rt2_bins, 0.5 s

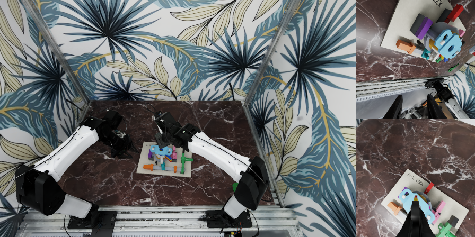R 307 0 217, 49 39 -78, 52 -85 -9, 9. L 238 128 177, -9 -53 -84, 48 -76 43, 32. Camera -113 -65 890, 62 -1 -79, -1 -100 1

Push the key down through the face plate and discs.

0 132 136 129 90 156 168 255 128 128 128 128 127 128 165
